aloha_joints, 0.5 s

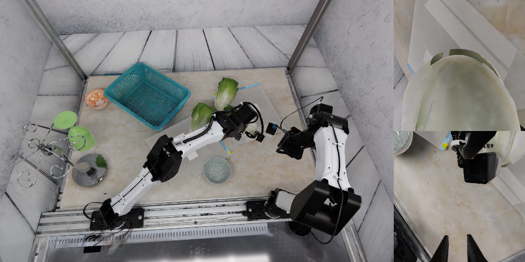R joints -24 72 61 -79 -20 -85, 201 -336 164, 16 29 -94, 87 -49 0, 23. L joints -59 148 133 -37 -11 73, 361 -228 78, 48 -41 -77, -62 46 -63, 69. Camera -96 2 912, 46 -3 -89, -6 -100 0
[-1.032, 2.584, 2.323, -0.645, -0.186, 1.267, 0.71, -0.425, 1.256, 1.063, -1.371, -0.349, -1.489, 0.24]

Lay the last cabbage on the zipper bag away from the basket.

[-1.034, 2.645, 2.338, -0.624, -0.176, 1.285, 0.52, -0.425, 1.256, 1.063, -1.371, -0.349, -1.489, 0.25]
